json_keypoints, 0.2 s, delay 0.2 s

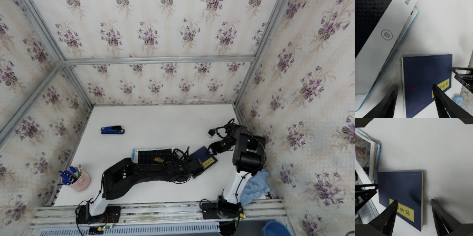R 308 -294 30, 0 58 -81, 46 -72 -52, 64. L 220 -150 30, 52 -24 -82, 46 -73 50, 63. Camera -125 -70 894, 63 -3 -77, -3 -100 1
{"right": {"points": [308.4, -363.1, 128.0, 288.7, -263.1, 51.9, 327.4, -323.9, 8.5]}, "left": {"points": [157.2, -122.0, 128.2, 239.2, -180.7, 50.9, 200.5, -119.9, 8.8]}}

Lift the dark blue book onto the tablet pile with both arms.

{"right": {"points": [295.9, -345.8, 126.9, 273.7, -245.2, 52.6, 311.8, -304.0, 8.0]}, "left": {"points": [164.1, -138.0, 127.9, 247.0, -197.1, 52.1, 208.4, -138.0, 8.9]}}
